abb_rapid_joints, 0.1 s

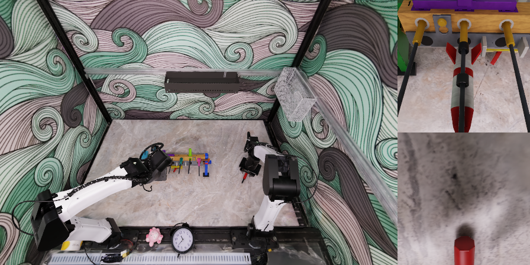R joints -4 105 64 -49 0 27, 311 -326 28, 0 1 -100, -51 -86 -1, 35. L joints -47 77 61 -52 -23 -44, 249 126 170, 53 0 -85, 1 -100 1, 37. Camera -134 -53 896, 65 -1 -76, 0 -100 1
T_ROB_R: MoveAbsJ [-3.9,105.3,63.9,-49.1,-0.3,27.0], vmax, fine, tool0;
T_ROB_R: g_MoveTo 35.3;
T_ROB_L: MoveAbsJ [-47.3,77.2,61.5,-52.0,-23.2,-44.3], vmax, fine, tool0;
T_ROB_L: g_MoveTo 37.1;

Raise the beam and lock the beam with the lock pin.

T_ROB_R: MoveAbsJ [-3.8,105.9,61.3,-45.8,-0.3,27.7], vmax, fine, tool0;
T_ROB_R: g_MoveTo 36.1;
T_ROB_L: g_MoveTo 37.0;
